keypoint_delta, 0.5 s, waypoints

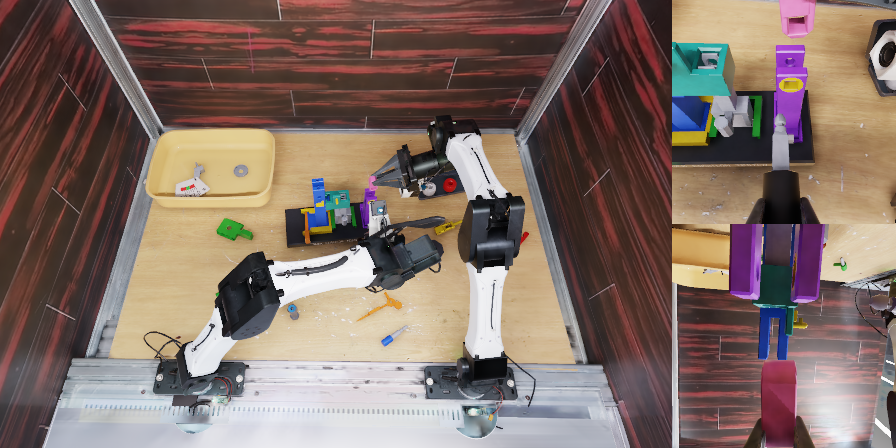R 89 776 556, -94 31 -11, 14 5 -99, 15. L 83 837 442, -9 59 81, 99 -1 12, 19. Camera 981, -1 87 49, 100 1 0

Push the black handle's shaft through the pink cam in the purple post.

R500522506498489486493486516 L507518512479483509518483513
